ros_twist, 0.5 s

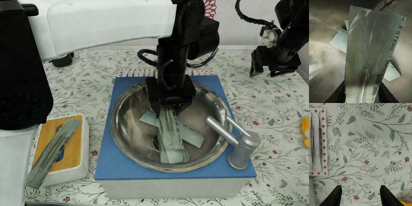R 417 -308 120, 33 -1 -94, -1 -100 1, 59. L 244 -5 128, -2 4 -100, 19 -98 -4, 45. Camera -71 13 486, 70 3 -72, 3 -100 -2

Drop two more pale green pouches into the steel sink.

right_twist: {linear: {x: 0.000, y: 0.000, z: 0.000}, angular: {x: 0.00, y: 0.00, z: 0.00}}
right_gripper: {position: 0.060}
left_twist: {linear: {x: 0.000, y: 0.000, z: -0.030}, angular: {x: -0.01, y: -0.01, z: 0.00}}
left_gripper: {position: 0.041}
